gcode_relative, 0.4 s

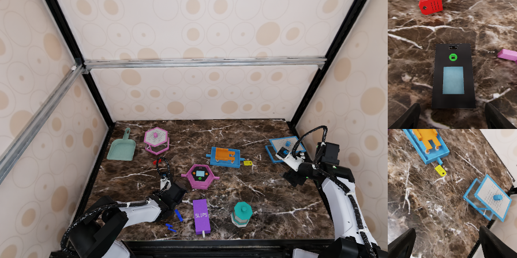R 328 -337 196, 60 23 -77, 70 -62 35, 81. L 290 176 23, 68 14 -72, 19 -98 -2, 78. Camera -109 38 907, 67 2 -74, 2 -100 -1

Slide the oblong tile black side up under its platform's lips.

T1 G91 G1 X-1.1 Y-0.6 Z-1.8 A-0.3 B0.3 C0.0 S80.5
T2 G91 G1 X5.0 Y1.2 Z-9.3 A0.0 B0.0 C0.0 S78.4
